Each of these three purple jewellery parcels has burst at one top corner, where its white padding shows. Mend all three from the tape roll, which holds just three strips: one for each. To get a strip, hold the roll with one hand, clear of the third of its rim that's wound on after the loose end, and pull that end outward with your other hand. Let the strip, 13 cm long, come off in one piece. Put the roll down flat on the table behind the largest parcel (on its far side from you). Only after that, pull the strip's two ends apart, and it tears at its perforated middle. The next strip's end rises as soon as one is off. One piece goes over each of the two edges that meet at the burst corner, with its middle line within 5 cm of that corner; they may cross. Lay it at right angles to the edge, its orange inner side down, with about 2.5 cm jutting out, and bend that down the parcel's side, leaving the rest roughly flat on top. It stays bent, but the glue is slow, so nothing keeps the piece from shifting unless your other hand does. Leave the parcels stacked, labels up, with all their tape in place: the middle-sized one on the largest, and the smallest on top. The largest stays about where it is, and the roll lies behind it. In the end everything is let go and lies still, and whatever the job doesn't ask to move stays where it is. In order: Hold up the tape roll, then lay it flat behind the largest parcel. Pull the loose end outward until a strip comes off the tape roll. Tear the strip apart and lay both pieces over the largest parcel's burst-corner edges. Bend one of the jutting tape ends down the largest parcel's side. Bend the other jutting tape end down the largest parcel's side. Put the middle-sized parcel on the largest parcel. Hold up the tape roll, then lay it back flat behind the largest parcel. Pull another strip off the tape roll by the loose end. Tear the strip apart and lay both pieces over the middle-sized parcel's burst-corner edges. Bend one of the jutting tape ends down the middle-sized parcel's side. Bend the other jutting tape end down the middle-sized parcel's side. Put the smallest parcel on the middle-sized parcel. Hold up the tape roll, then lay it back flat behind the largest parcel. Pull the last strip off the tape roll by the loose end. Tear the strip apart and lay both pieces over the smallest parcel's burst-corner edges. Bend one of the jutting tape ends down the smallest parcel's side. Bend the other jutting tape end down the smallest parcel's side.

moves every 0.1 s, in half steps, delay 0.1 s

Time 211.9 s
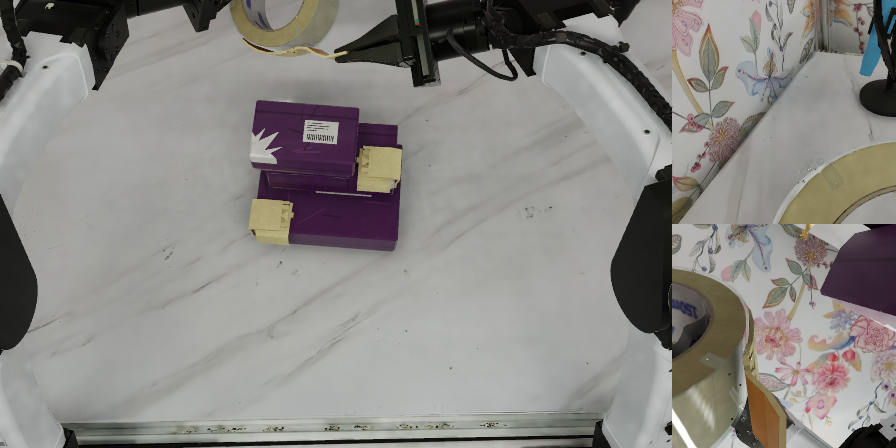C569 R503653357404529495517542411001 L482647386584525548546516412022

R543492481 L476500515505492504490
R525492477
R519488479 L518502491
R519488479501496504500 L518502491
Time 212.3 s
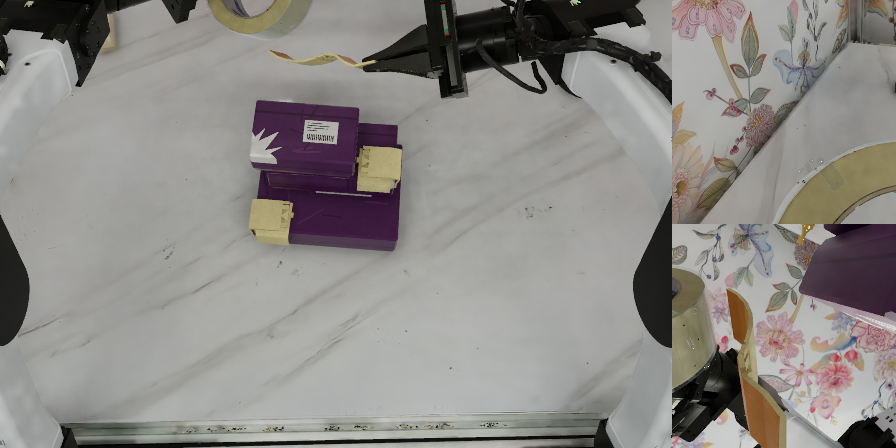C569 R509654355405530497515539409001 L476647390579526555552519417022

R522486479499496506500 L517500493
R521486482499496506500 L514502492
R520486483499496506500 L508502494
R515486484499496506500 L503502498
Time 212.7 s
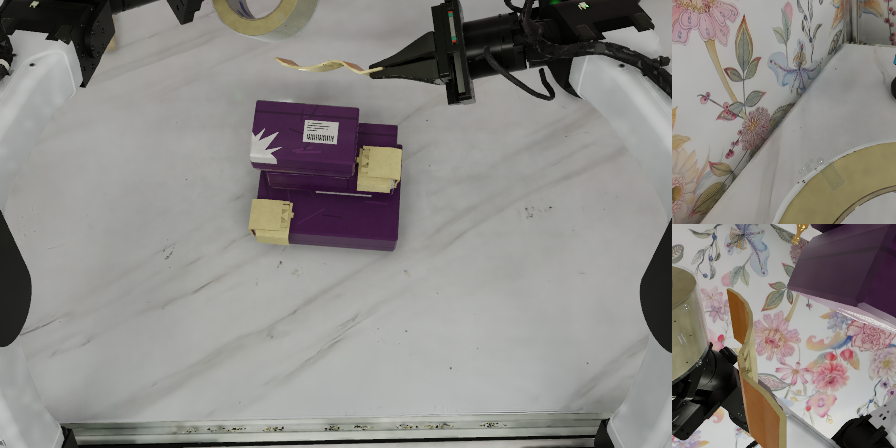C569 R511654353405530497515540409001 L477647389580526554551519416022

R512486486499496506500
R510486487
R510486490
R508486491
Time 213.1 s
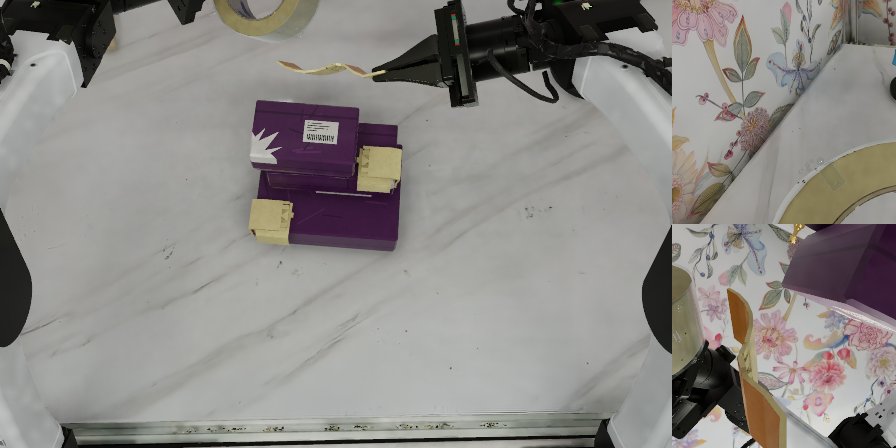C569 R511654352405530497516540410001 L478647389580525554551519416022

R508486491
R508488494
R504490495
R502496496
